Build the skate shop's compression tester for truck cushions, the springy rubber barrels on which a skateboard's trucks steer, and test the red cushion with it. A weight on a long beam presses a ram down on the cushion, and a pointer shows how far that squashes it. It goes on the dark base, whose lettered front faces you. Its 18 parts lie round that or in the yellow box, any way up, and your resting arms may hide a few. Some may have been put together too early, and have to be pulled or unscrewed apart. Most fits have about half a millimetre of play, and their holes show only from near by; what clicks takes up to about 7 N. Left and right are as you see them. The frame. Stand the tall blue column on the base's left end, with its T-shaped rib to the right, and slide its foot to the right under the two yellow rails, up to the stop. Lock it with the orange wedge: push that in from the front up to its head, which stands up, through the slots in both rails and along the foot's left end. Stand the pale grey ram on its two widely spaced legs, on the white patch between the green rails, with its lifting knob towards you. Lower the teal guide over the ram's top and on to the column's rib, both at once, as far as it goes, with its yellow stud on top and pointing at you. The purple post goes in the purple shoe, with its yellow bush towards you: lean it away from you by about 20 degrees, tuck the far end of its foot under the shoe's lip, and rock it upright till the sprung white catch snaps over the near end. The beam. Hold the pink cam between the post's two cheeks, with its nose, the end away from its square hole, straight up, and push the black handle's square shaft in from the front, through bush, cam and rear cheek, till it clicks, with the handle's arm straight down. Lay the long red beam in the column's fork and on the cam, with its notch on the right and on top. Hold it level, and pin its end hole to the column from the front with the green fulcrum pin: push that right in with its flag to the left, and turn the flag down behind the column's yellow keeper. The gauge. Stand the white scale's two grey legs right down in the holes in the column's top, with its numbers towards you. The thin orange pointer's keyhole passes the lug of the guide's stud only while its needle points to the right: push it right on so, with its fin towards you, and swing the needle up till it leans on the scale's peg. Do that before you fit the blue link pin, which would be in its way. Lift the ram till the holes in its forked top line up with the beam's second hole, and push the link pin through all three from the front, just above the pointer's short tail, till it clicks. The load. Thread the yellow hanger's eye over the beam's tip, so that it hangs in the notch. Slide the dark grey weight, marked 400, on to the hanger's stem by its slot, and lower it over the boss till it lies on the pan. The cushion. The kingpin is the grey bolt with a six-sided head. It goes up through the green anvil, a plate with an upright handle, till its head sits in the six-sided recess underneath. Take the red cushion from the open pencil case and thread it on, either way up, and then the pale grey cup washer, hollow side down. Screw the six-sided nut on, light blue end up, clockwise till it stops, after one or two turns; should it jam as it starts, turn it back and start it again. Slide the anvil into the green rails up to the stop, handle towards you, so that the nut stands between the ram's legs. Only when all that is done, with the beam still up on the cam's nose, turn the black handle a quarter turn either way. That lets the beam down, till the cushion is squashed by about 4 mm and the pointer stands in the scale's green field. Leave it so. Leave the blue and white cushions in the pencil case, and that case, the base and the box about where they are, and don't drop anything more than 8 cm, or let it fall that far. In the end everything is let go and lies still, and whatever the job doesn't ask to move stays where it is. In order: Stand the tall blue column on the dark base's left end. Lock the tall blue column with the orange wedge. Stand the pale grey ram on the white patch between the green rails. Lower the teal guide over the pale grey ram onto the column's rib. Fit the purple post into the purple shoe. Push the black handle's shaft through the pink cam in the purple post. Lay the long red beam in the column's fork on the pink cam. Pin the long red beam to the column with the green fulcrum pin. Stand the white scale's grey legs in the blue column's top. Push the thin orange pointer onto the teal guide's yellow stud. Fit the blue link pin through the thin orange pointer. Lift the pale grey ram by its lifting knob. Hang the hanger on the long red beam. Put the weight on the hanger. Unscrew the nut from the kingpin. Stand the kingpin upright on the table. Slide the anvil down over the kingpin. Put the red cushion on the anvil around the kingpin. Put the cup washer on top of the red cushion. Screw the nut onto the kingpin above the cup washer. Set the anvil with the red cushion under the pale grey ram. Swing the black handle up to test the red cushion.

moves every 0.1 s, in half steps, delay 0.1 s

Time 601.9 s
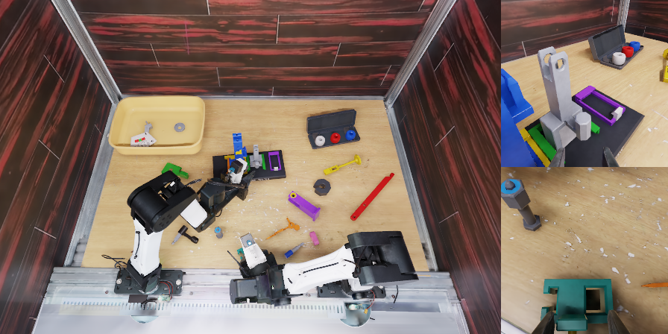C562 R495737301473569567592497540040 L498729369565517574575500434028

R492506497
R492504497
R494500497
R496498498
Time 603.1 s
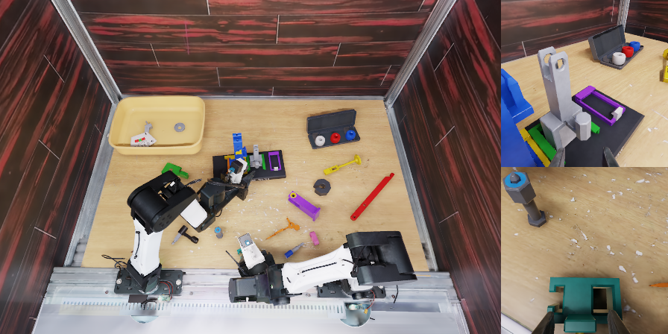C562 R494738301471571565591499542040 L498729369565517574575500434028

hold
hold
R500500500500502500461
R500500500500502500461
R501500501500500500482
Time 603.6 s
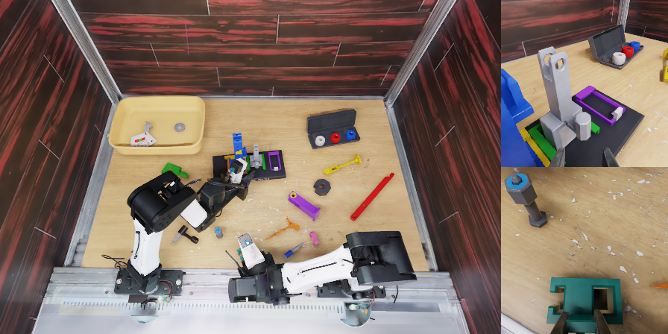C562 R493737301471571565591499542020 L498729369565517574575500434028

R501500501500500500482
R501500501500500500482
hold
R503474500 L496462484
R503448500 L494424470
R509420510499504501490 L478396455
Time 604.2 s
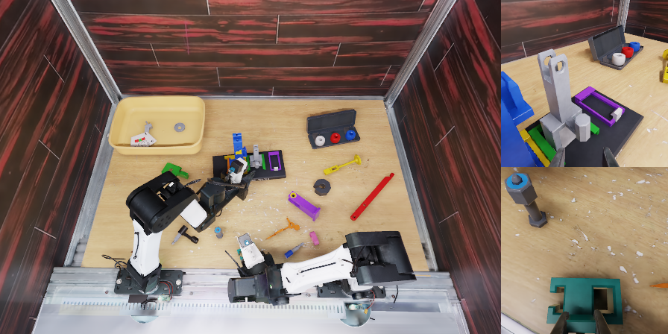C562 R493737301472571565591498542020 L498726369565516574575500434028

R515400519498506504490 L460400447
R531404534499510501490 L436466463484492515500
R544418541496512496490 L426524481472488523500
R551430543495512491490 L420562495466486528500
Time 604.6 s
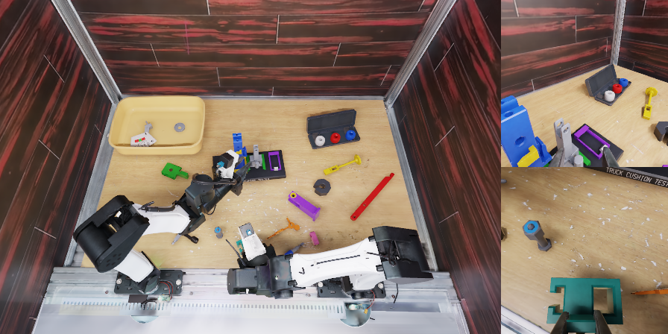C562 R494722304472570566593502537020 L493701362566506575575499434028

R537454528496508493490 L436574502469488526500
R536454530497506494490 L443578517469488523500
R535450535496506496490 L450580535471486521500
R539434548496510498490 L446580550469484520500
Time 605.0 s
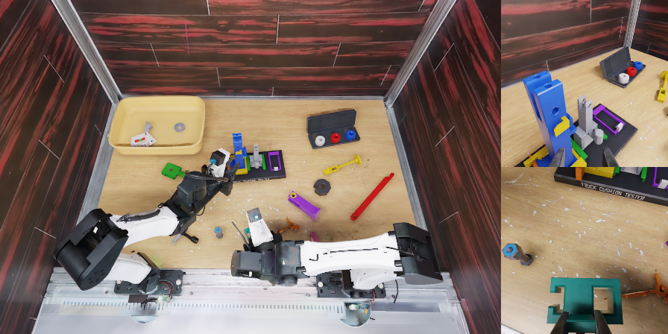C562 R500715311479572566595499531020 L484705364559520579580500440028

R527444532497506500490 L464560538477490516500
R524450535499506501490 L477552543478492512500
R529458544499506499490 L481552550478492512500
R533450559499510499490 L477558567477488513500
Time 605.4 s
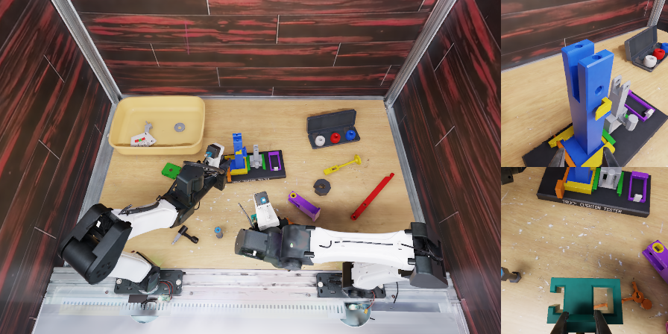C562 R504708317483573567597499525020 L478711370551530581584501446028

R524454543 L481550547480492510500
R517458545500502503490 L485548546481494509500
R518466555500502503490 L488548555480492510500
R520462572501506504490 L487552572478490512500
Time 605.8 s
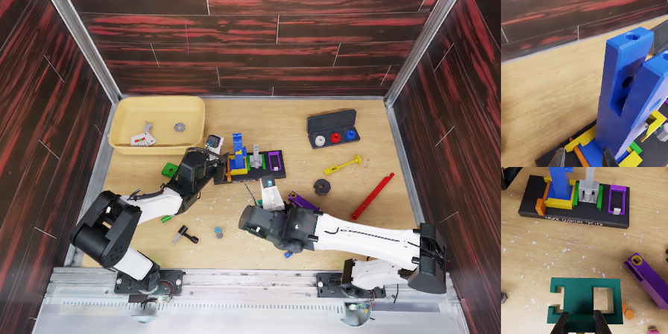C562 R510702327490574567598498517020 L475716381544538581588501452028

R508464553503504506490 L489544551481492509500
R493472555505500506490 L489540521486496508500
R487482566504500504490 L490534501488498505500
R488486584504502504490 L490530498490500504500
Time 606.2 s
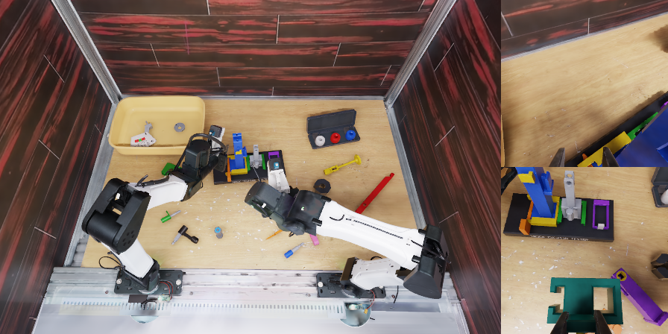C562 R514699335493573568599498512020 L475718389540543581589502455028

R487484566505500506490 L492528500491500502500
R478482564507498507490 L492528500491500502500
R470484571508498509490 L494524500493500504500
R465486589508498509490 L496518498494500503500
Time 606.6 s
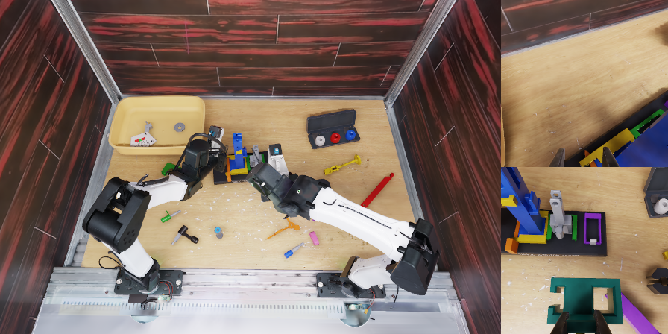C562 R515699347498573568600496508020 L474720389539545580590502456028

R474488570507498507490 L499508499
R467482568507496507490
R460476572507494510490
R452476590507496510490
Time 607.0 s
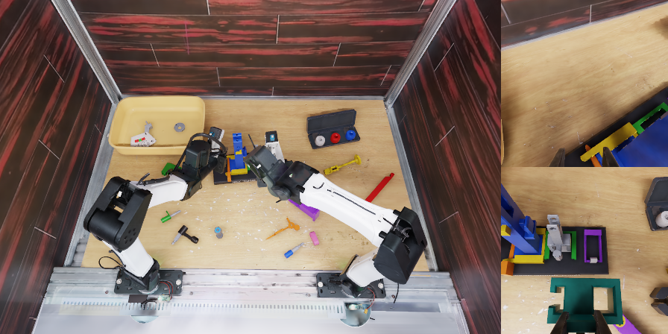C562 R514700357500573568600495505020 L474722388538547579590502456028

R465484568507496507490
R461482563507494507490
R456476562507494507490
R452468572505494509490
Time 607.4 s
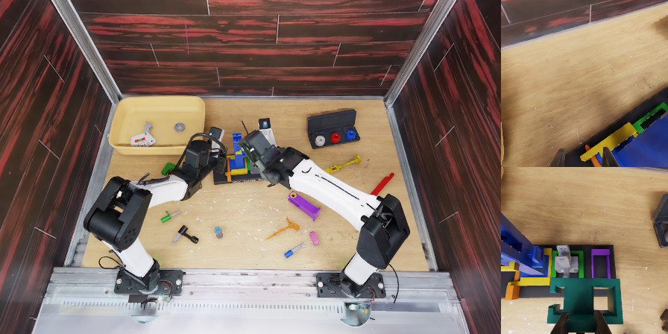C562 R508699369499572569600497506019 L474722388539547579590502456028

R461474563504496507490
R468488548501496504490
R472496534
R475500526
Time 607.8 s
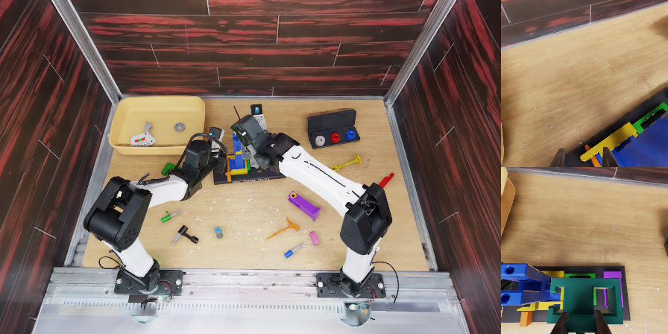C562 R503696378497571570600499506019 L474722388539547579590502456028

R480506516
R485508511
R486510508504496504490
R483512508504496504490
